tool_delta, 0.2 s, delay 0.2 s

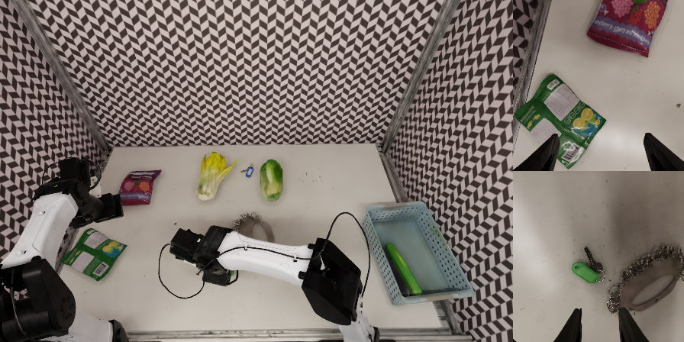R -98 795 314, 1 95 30, 22 -29 93, 33. L -449 740 445, -11 93 34, 95 0 31, 82. Camera 883, -1 77 64, 100 1 0

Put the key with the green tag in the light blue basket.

R500487522520497454501 L500500500500500500501
